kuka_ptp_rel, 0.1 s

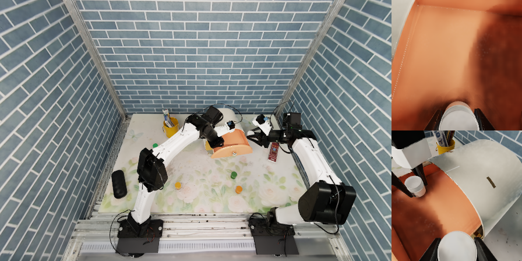R joints -8 82 74 -45 -50 -50, 358 -226 261, 48 71 -52, 84 -54 5, 33. L joints -41 120 120 -59 15 24, 353 -77 208, 19 -52 -83, -94 -33 -1, 32. Camera -128 59 881, 64 -2 -77, -1 -100 1

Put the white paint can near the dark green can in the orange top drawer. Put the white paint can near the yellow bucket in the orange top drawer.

R: PTP_REL {A1 -0.01, A2 -0.06, A3 -0.09, A4 0.34, A5 0.00, A6 0.23}
R: GRIP(18.0)
L: GRIP(22.0)
